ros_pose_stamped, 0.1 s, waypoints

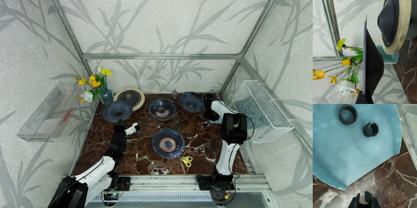R 413 -394 59, 7 -47 -88, -51 -77 38, 19. L 316 272 195, 98 20 -6, -6 0 -100, 2. Camera -116 47 890, 64 0 -77, 0 -100 0
right_pose: {position: {x: 0.4130, y: -0.3940, z: 0.0592}, orientation: {x: 0.936, y: -0.251, z: 0.096, w: 0.227}}
right_gripper: {position: 0.0194}
left_pose: {position: {x: 0.3164, y: 0.2716, z: 0.1954}, orientation: {x: -0.561, y: 0.465, z: -0.428, w: 0.535}}
left_gripper: {position: 0.0020}

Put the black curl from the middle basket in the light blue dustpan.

right_pose: {position: {x: 0.4373, y: -0.4396, z: 0.0445}, orientation: {x: 0.933, y: -0.270, z: 0.090, w: 0.222}}
right_gripper: {position: 0.0141}
left_pose: {position: {x: 0.3166, y: 0.2715, z: 0.1950}, orientation: {x: -0.565, y: 0.465, z: -0.424, w: 0.534}}
left_gripper: {position: 0.0001}
